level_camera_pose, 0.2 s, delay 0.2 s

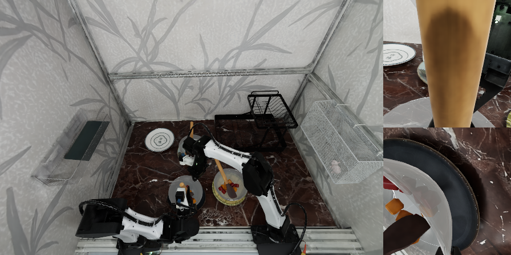R -16 813 373, -23 94 -26, 58 34 74, 6. L -56 755 295, 8 5 100, 99 -12 -8, 17. Camera 904, -3 75 66, 100 4 0
R496703343477594474558534574006 L486689324508505600599488492017

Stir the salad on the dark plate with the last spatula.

R496703343477594474558534574002 L483689324510506599599513489000
